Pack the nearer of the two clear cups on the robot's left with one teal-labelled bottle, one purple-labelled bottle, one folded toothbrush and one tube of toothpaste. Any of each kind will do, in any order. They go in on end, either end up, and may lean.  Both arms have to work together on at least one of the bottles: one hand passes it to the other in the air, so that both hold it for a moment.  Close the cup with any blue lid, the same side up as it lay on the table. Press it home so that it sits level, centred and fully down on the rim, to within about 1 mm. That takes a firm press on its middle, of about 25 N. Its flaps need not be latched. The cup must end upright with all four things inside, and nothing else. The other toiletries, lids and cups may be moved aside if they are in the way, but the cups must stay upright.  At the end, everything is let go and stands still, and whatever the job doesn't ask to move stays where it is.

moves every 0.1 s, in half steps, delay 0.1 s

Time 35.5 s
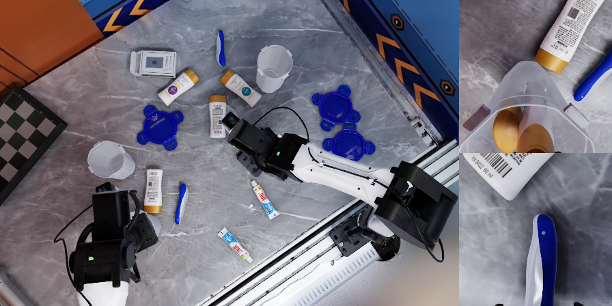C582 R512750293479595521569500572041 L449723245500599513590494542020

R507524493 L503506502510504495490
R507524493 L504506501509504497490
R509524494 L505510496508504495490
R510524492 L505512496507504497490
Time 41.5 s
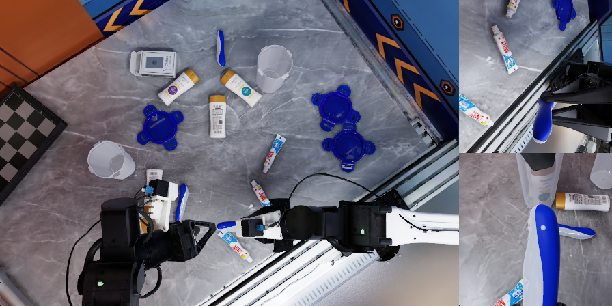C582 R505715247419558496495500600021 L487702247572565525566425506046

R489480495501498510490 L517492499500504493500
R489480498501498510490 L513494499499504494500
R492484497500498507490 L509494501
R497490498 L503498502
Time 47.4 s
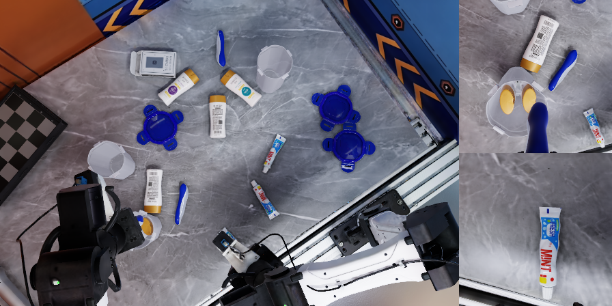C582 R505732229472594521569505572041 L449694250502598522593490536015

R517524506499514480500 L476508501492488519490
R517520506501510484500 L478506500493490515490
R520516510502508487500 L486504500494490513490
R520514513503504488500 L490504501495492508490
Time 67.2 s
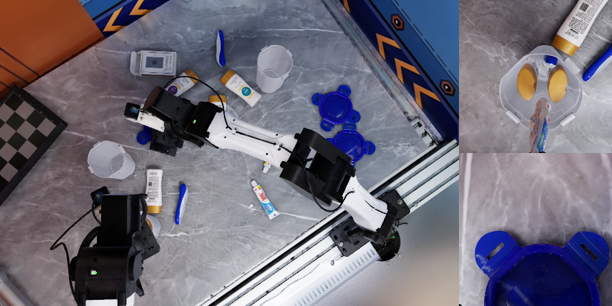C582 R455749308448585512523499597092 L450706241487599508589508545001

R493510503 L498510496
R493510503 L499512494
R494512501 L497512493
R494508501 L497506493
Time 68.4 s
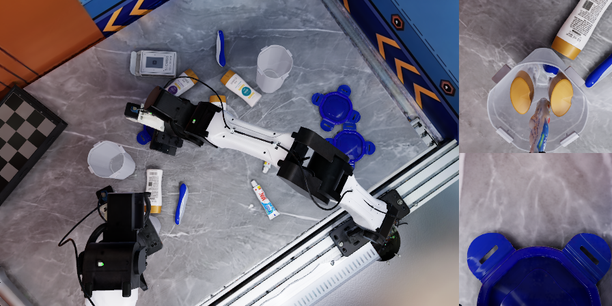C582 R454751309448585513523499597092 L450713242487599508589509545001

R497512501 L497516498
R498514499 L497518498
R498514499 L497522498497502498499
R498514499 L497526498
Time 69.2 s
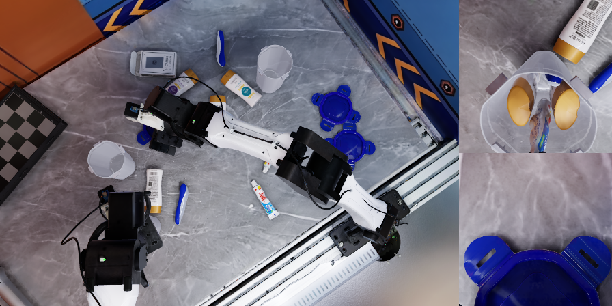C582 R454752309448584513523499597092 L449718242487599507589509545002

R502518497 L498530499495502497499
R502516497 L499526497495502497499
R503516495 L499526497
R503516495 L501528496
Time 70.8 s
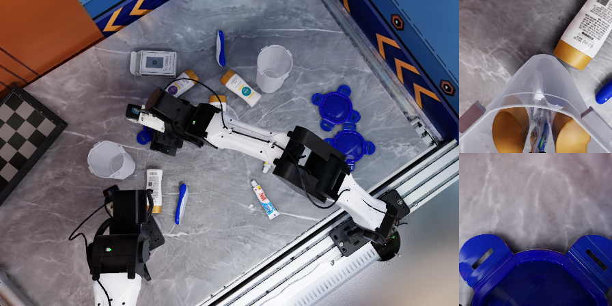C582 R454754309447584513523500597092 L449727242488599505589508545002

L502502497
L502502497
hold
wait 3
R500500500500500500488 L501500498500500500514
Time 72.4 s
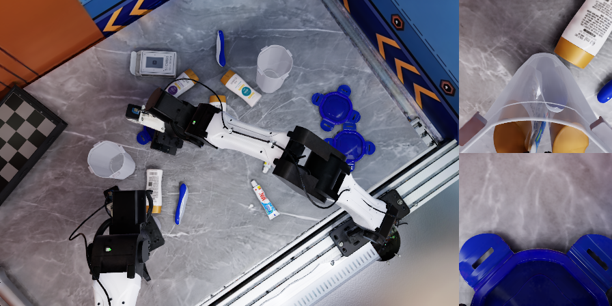C582 R454754309448584512522500597086 L449726242489599505589508544008

R541380474500478500500 L496400507
R547360461501472503500 L485414490500500500491
R541352455503468507500 L474440474497500501491
R535368446503468507500 L465462463496500499500
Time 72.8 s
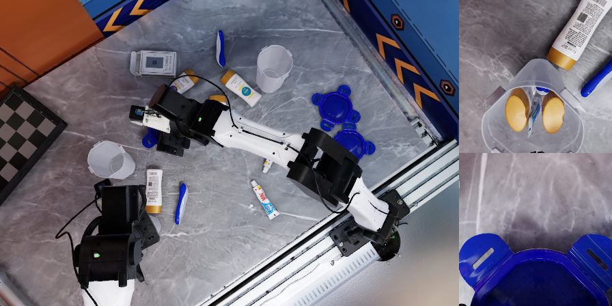C582 R460741305447585507514501599086 L448714244489599508589507545000

R529412455502474501500 L471464472
R533430445501476498500 L469462475507502500500
R533432435501474498500 L465462477512504500500
R534416422502472501500 L455466473514504500500
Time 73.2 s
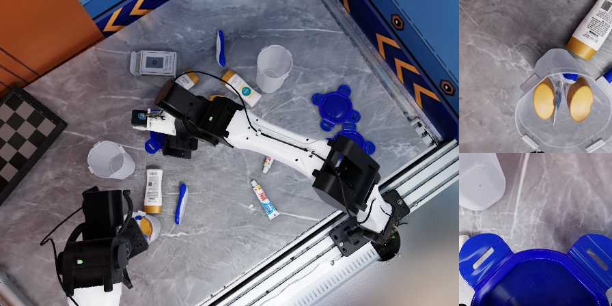C582 R464733299448586501504502600086 L443711240489599506589507545000

R521416435503476507500 L466474478509504501500
R517418430503476507500 L467482481509504501500
R517428423504474505500 L463486483512506500500
R518434409503472502500 L453484477512504500500
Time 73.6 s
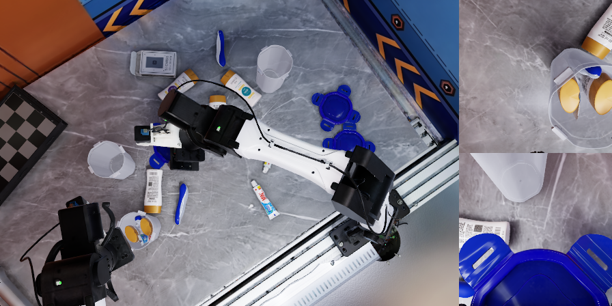C582 R466725290447585496494501600086 L437710236490599507589505545000

R516440424502476504500 L465480484513504502500
R510440423501478506500 L466480490515506503500
R508444422501478506500 L464484486513506502500
R505446408502474504500 L453484481515504503500
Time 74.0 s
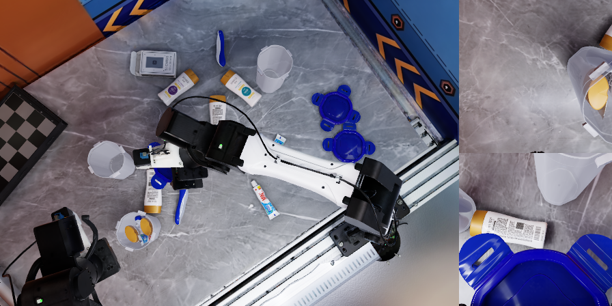C582 R467721279448585490483501599086 L431710232491599510589504545000

R505450422502478504500 L464482489514504504500
R497450424501478506500 L468482491515506503500
R491448425503478507500 L463482490515506503500
R483444420502476508500 L455484485515504503500
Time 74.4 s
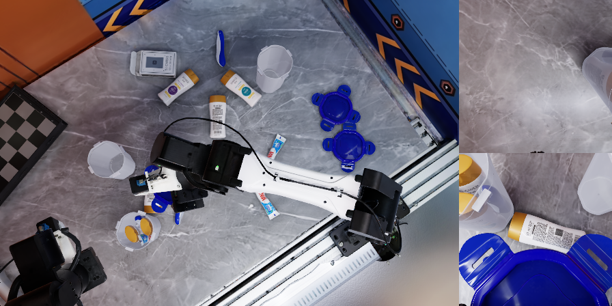C582 R466720267451586484473503596086 L424709228491599512589502545000

R482444429503478509500 L464484489512504503500
R478452443502482508500 L473482494512506503500
R478464457501484506500 L476482496512506503500
R476472460502486504500 L474482495514506504500
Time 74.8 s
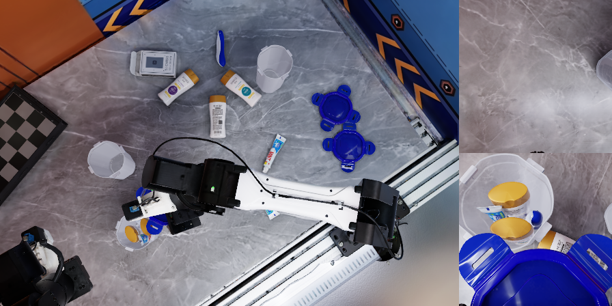C582 R462715257450584480465501594086 L419709225492599514589501545000

R479480463502486501500 L479482496514504504500
R485484464500486500500 L484482499512504503500
R490482472502488501500 L484482502511504505500
R490480475501490503500 L486482503511504505500
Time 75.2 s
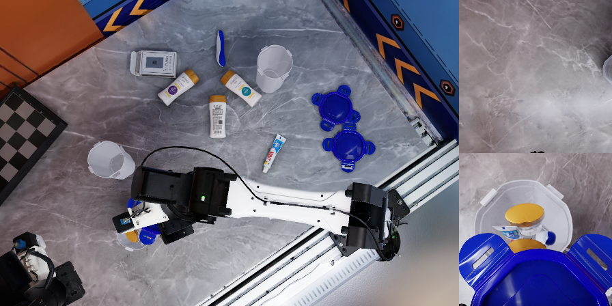C582 R459715253451585478460501592086 L417709223492598516589500545000

R490478475501490503500 L486482503511502505500
R487478475501490503500 L486482503511502505500
R487480475501490503500 L486482500511502505500
R493482478501492503500 L489482502511502505500
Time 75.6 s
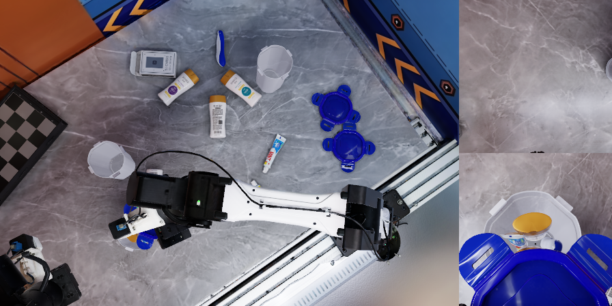C582 R457715251452585477458501591086 L415709223492598517590500544000

R496482483501492503500 L492482505509502504500
R499482487501494503500 L496482507509502504500
R499480490501494503500 L496484507509502504500
R498480489501494503500 L496484507509500504500
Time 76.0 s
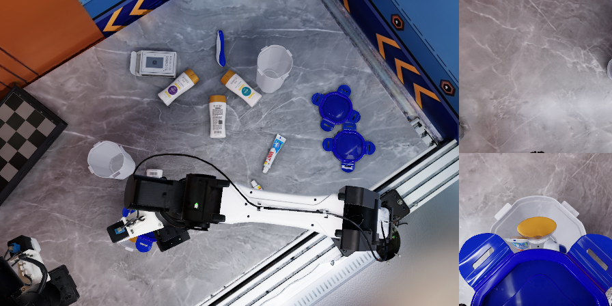C582 R457715250452585477457501590086 L415709222492598517590499544000

R498480489501494503500 L494484506508500505500
R498484492 L494484506507500504500
R500492493 L495488504505500503500
R502498497 L497492505
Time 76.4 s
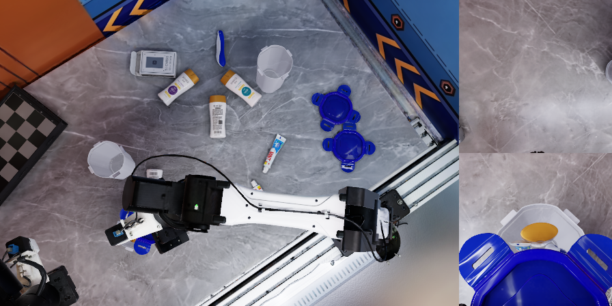C582 R457713249452584476455500589086 L414708222491598519590499544000

L497492505
L498492503
L498494503
L499496502
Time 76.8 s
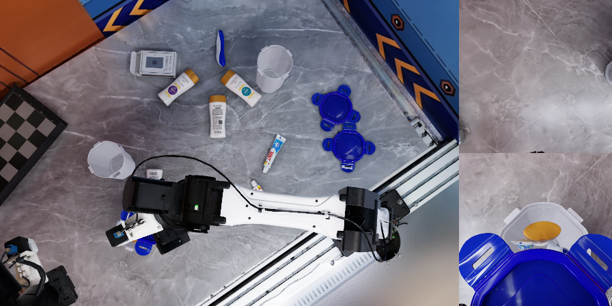C582 R457713249452584476455500589086 L414707223491597520590499544000

hold
hold
R477502492
R459506486
R450510485
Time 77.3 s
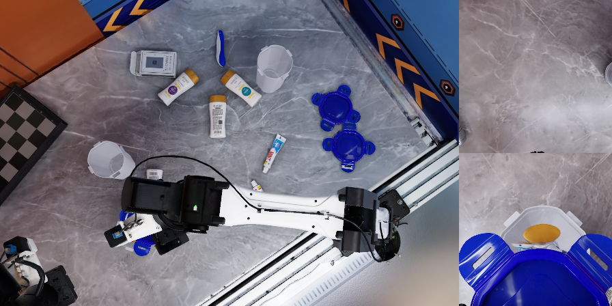C582 R454712248451583475454499589086 L414707223491597521590499544000

R464524486
R476526494500504493500
R482524498499504494500
R483518501501504496500
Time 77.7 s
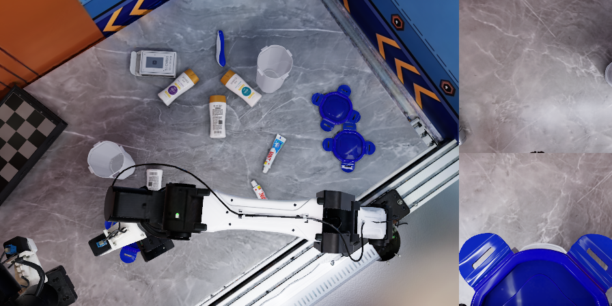C582 R448715245452584474452500588086 L414707223491597521590499544000

R492514502501504496500
R496514502
R501520503501506498500
R502520504501506498500
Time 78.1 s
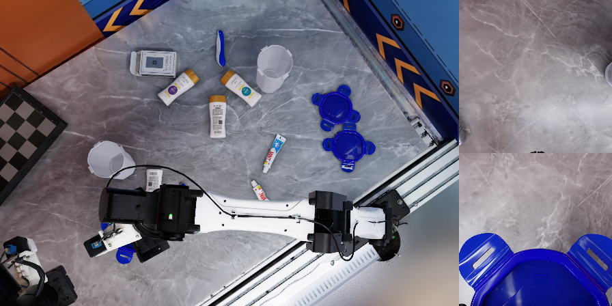C582 R446716244452584474452500588086 L414707223491597521590499544000

R503524507501506498500
R500518507
R500512507
R503508507
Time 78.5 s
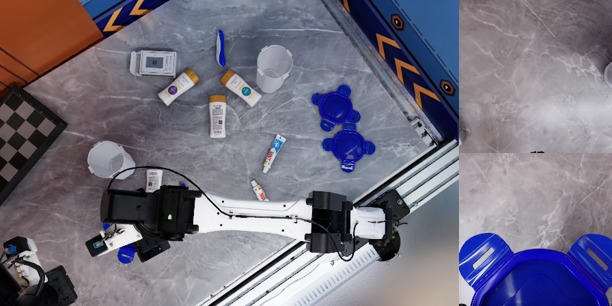C582 R447719244453584474452501588086 L414707223491597521590499544000

R503502507
R503502507
R503502507
R503502507
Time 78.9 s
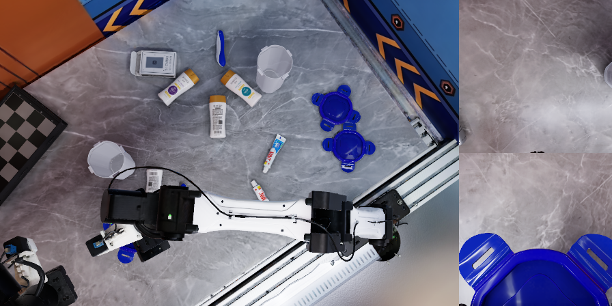C582 R446719244452584474453501588086 L414707223491597521590499544000

R506502506
R506502506
R504502505
R504502505
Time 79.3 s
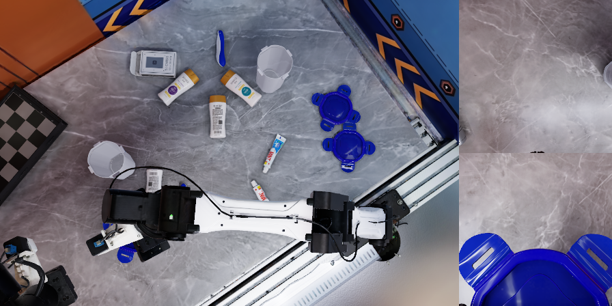C582 R446719244451583474454500589086 L414707223491597521590499544000

R505502503
R505502503
R503502502
R503502502
R503502502
R503502502
R503502502
R503502502
R503502502
R503502502
R503502502
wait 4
R503502499499500497514
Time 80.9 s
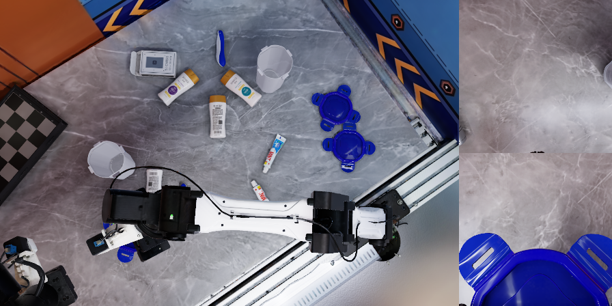C582 R446719245451584475454500589086 L414707223491597521590499544000

R503502499499500497506
R500500500501500498505
R488492497498498506500
R488492497498498506500
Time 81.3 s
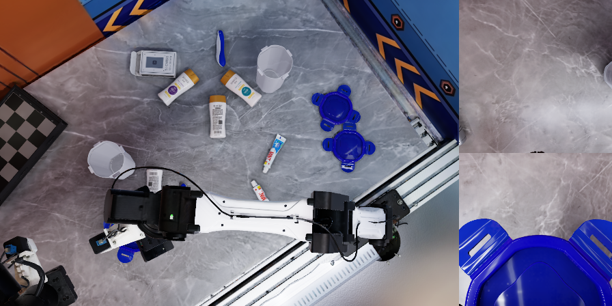C582 R448721245455586476455501589092 L414707223491597521590499544000

R488492497498498506500
R488476497498498506500
R488460497498498506500
R498446503
R513448509
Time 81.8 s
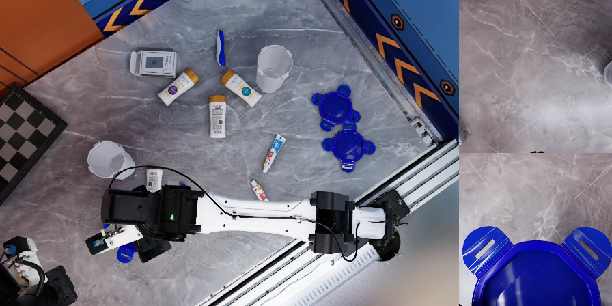C582 R447713245450584477455498589092 L414707223491597521590499544000

R545468519496498495500 L513500509497504501500
R567474529496498495500 L525502516496506499500
R565474528 L525502516494506498500
R571460527497496505500 L537504524489508498500
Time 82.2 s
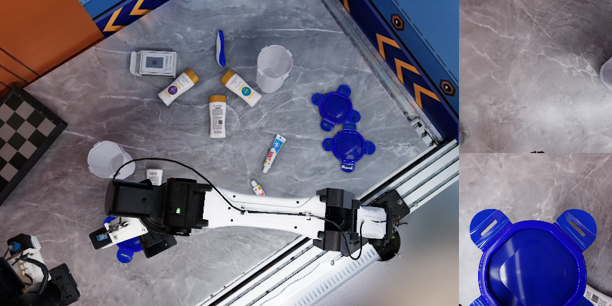C582 R454712250455586477456501590092 L417706225491597521592500540000

R569456523497494508500 L547508530483510496500
R563468517496494507500 L546514528482510495500
R560468522497494508500 L549516527480510494500
R565474525497494508500 L550516525479510496500
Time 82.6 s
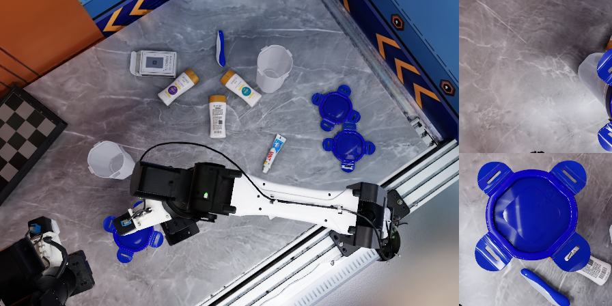C582 R464707255454586477456501590092 L424706231494598519594500533000

R559478519497494505500 L545512522481508497500
R562474521497494508500 L549514524479510496500
R567472522497492508500 L550516523476510496500
R563480517497492505500 L544516521478508497500
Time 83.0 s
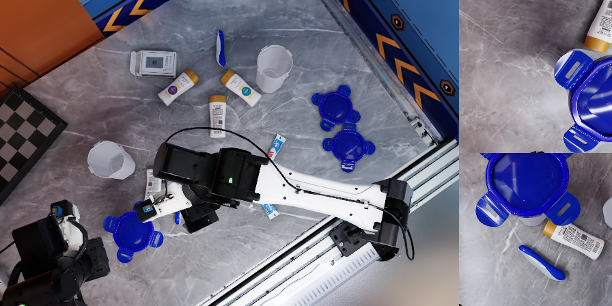C582 R475706261454586477456500590092 L432705237497599514597500525000

R539480506497494505500 L547518519476510496500
R519488493497492505500 L543518514476508496500
R510498485496492502500 L544518517479508496500
R508500484494494501500 L533518507481506497500
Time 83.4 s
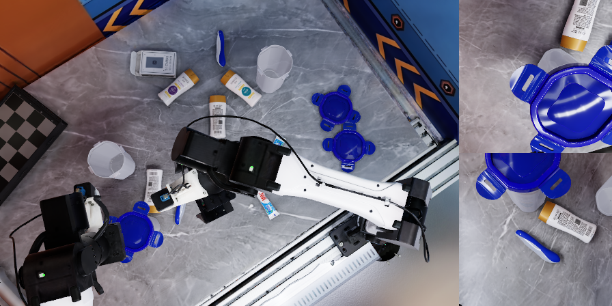C582 R479704264452585478456499590092 L440706243499600508598499518000

R507496485494494501500 L525522502481504497500
R507496485494496501500 L522522500482504498500
R506496487496496502500 L522526503482504498500
R505496492 L521526501482504498500
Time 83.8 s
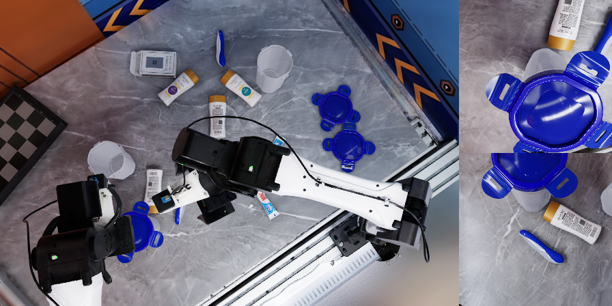C582 R479704263453585475455501589092 L443707245500600504599499515000

R502494494 L518524502484504499500
R497494498 L516522501484504499500
R496498499 L517522499486504500500
L517522499487504498500
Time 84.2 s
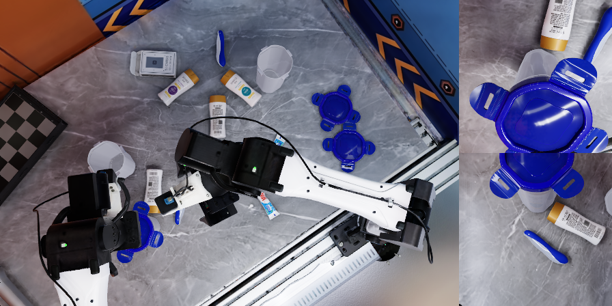C582 R480703262452584474454501589092 L446708247501600502599499512000

L512522496487502498500
L506520494487500498500
L504518493488500500500
L505516492488500500500
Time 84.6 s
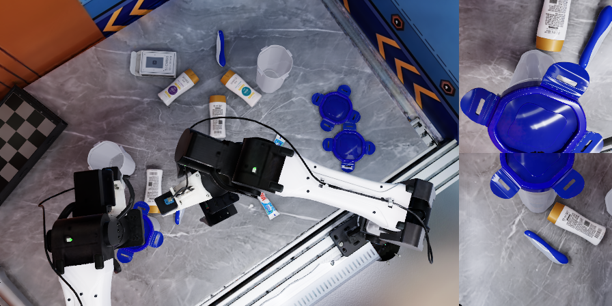C582 R480703262452584474454501589092 L447709247501600501599499511000

L505516492488500500500
L505516492488500500500
L504514493490500501500
L502508494493500500500
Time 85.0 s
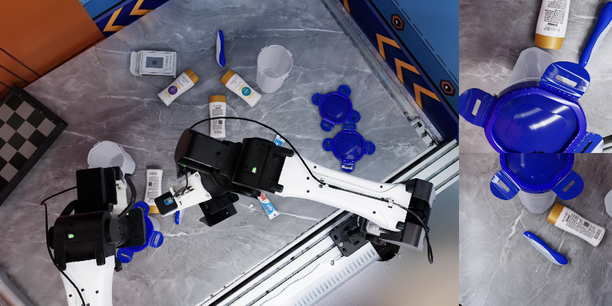C582 R480703262452584475454501589092 L447711247501600497599499511000

L501502496
hold
hold
hold
